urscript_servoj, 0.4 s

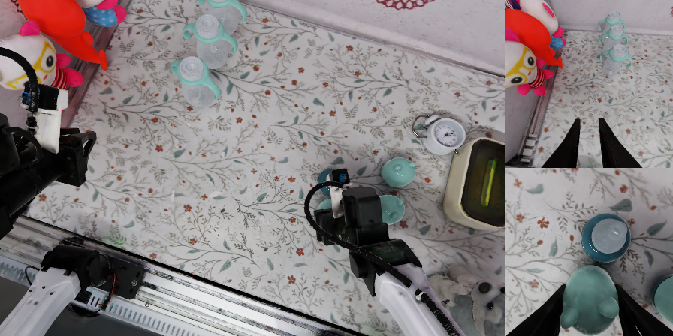R joints 28 90 41 -19 -1 0, 280 -151 27, 34 19 -92, 48 -88 -1, 66. L joints 9 46 53 -53 3 3, 236 333 237, 71 6 -71, 8 -100 0, 27. Camera 156 7 762, 22 6 -97, 31 -95 1
servoj([0.4920, 1.5684, 0.7145, -0.3239, -0.0177, 0.0056]) # right
rq_move(76) # right
servoj([0.1532, 0.7944, 0.9166, -0.9260, 0.0575, 0.0475]) # left
rq_move(181) # left

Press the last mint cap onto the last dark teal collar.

servoj([0.4664, 1.4054, 0.8152, -0.4675, -0.0137, 0.0022]) # right
rq_move(186) # right
rq_move(178) # left
